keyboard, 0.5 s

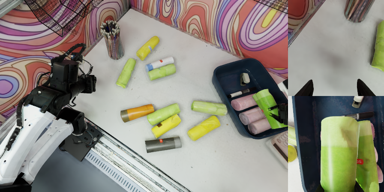R 477 560 175, -18 91 38, 98 11 19, 33. L -246 585 324, 5 73 68, 100 -1 -6, 60. Camera 699, -1 92 39, 100 1 0

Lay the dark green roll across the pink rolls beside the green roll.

R> d2 f49 w4 e1 j1 x33
